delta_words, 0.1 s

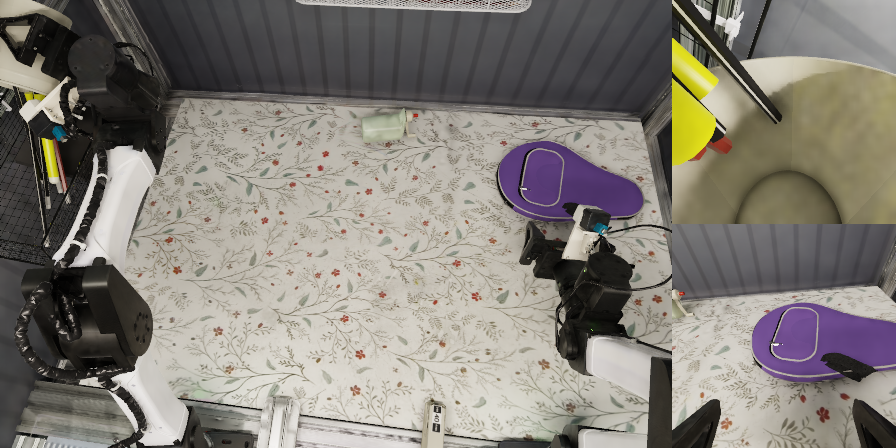R 348 769 361, 8 34 94, 99 10 -12, 94. L -462 430 524, -89 -18 43, -4 -89 -45, 89. Camera 873, -6 89 45, 100 7 0

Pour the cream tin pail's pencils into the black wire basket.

R right 0 L right 5 up 12 away 13 tipaway 9 ccw 1 close 13
